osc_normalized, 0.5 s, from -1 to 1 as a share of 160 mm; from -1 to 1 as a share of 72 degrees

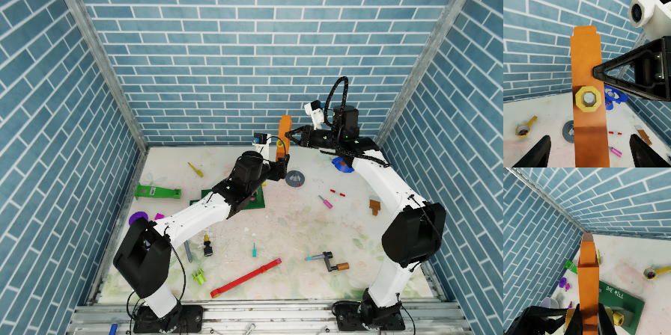R 477 -74 339, 50 81 -32, 51 -57 -65, 14. L 413 -28 308, 81 -55 -20, -48 -82 32, 75. Camera -126 62 903, 64 -1 -77, -1 -100 1

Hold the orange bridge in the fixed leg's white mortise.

[0.002, 0.003, 0.005, -0.001, -0.001, 0.003, 1.00, 0.002, -0.002, -0.003, 0.000, 0.000, 0.000, -0.56]
